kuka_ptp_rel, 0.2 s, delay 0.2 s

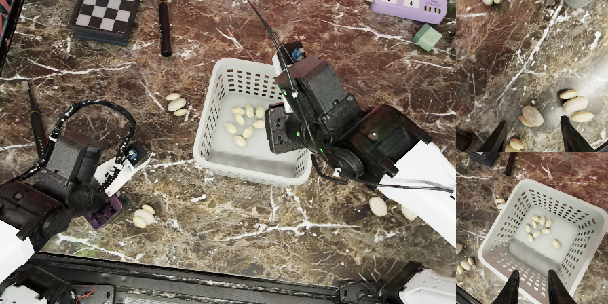R joints 41 77 70 -47 5 24, 279 -86 215, 50 31 -81, 29 -94 -18, 29. L joints -25 56 35 -44 1 25, 198 199 91, 36 -22 -91, -76 -63 -15, 54. Camera -10 -7 883, 33 0 -94, -1 -100 -1

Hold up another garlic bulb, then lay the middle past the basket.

R: GRIP(28.5)
L: PTP_REL {A1 8.46, A2 0.26, A3 0.63, A4 -3.01, A5 2.29, A6 8.51}
L: GRIP(54.4)
